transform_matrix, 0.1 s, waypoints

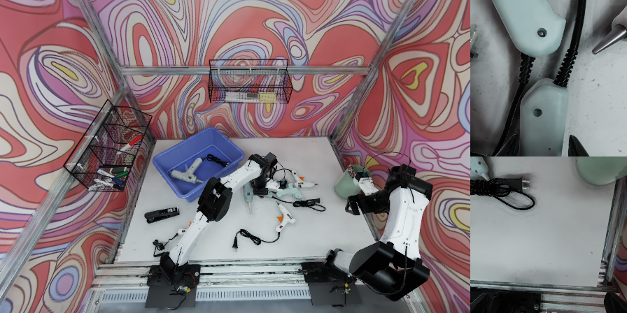R 181 -412 196, 20 2 -98, 8 -100 0, 93. L 345 -75 27, -4 -18 -98, -99 15 1, 43. Camera -120 65 886, 63 -1 -77, -2 -100 0
right matrix: 0.977 0.077 0.199 0.181 0.075 -0.997 0.017 -0.412 0.200 -0.002 -0.980 0.196; gripper: 0.093
left matrix: -0.147 -0.988 -0.042 0.345 -0.971 0.152 -0.183 -0.075 0.187 0.014 -0.982 0.027; gripper: 0.043

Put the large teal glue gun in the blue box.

right matrix: 0.977 0.069 0.202 0.181 0.069 -0.998 0.007 -0.412 0.202 0.007 -0.979 0.196
left matrix: -0.140 -0.990 -0.035 0.345 -0.970 0.144 -0.194 -0.075 0.197 0.007 -0.980 0.026; gripper: 0.041
